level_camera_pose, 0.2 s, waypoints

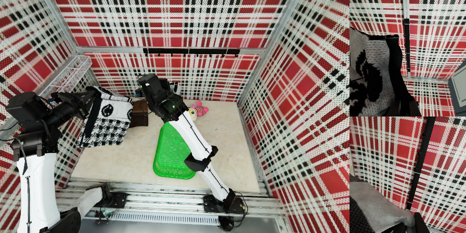R -46 400 508, 12 25 96, -15 -95 26, 9. L -324 365 399, 44 11 89, 3 -99 10, 9. Camera 862, 0 79 62, 100 0 0
R489600377512525596485405526009 L419591350544511589503401510009

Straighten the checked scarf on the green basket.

R488602378512526596483405528000 L419591350544511589503401510000
